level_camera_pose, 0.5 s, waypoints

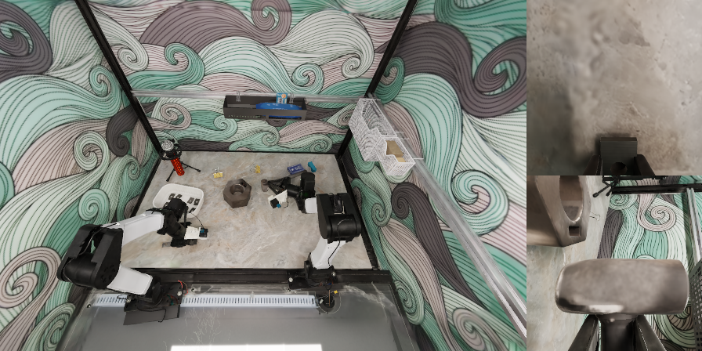R 57 727 540, -87 19 45, -14 -98 13, 20. L -296 863 317, 26 96 0, -1 0 -100, 22. Camera 882, 2 77 63, 100 -3 0
R514682385413519545486402513020 L426716329526596500499500400022

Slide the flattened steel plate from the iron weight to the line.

R514682385413519546487402514000 L426716329526597499499499400035
